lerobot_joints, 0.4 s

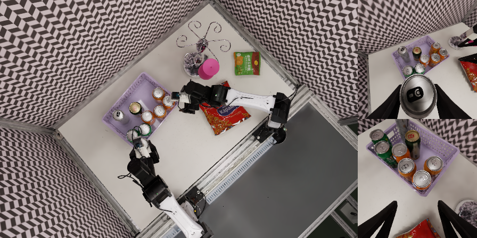R joints 34 104 88 -36 -9 -12, 391 -14 169, 42 47 -78, 75 -66 0, 77. L joints 0 70 77 -48 18 16, 340 251 290, 70 -31 -64, -41 -91 0, 57. Camera 210 164 1382, 10 -9 -99, -66 -75 0
{"right_j1.pos": 33.5, "right_j2.pos": 103.9, "right_j3.pos": 88.4, "right_j4.pos": -35.9, "right_j5.pos": -9.4, "right_j6.pos": -12.0, "right_grip.pos": 86, "left_j1.pos": -0.4, "left_j2.pos": 69.5, "left_j3.pos": 76.5, "left_j4.pos": -48.4, "left_j5.pos": 17.9, "left_j6.pos": 15.5, "left_grip.pos": 64}

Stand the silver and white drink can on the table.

{"right_j1.pos": 32.8, "right_j2.pos": 106.4, "right_j3.pos": 90.9, "right_j4.pos": -36.7, "right_j5.pos": -11.5, "right_j6.pos": -14.6, "right_grip.pos": 87, "left_j1.pos": 7.2, "left_j2.pos": 57.5, "left_j3.pos": 71.3, "left_j4.pos": -50.5, "left_j5.pos": 18.8, "left_j6.pos": 15.6, "left_grip.pos": 19}
